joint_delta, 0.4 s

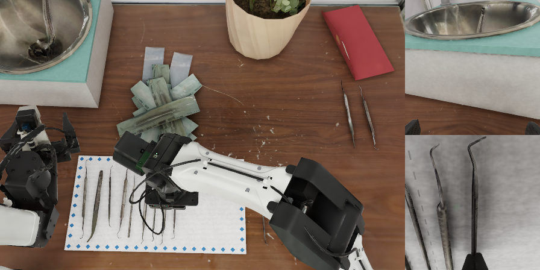R joints 60 123 92 -57 -1 62, 202 46 24, -2 0 -100, -3 -100 0, 3. L joints -5 92 10 70 -18 2, 354 327 96, 95 22 -21, 20 -97 -10, 92. Camera -2 -1 850, 40 -1 -92, -1 -100 1

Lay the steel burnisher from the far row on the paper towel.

R509495497500503510497
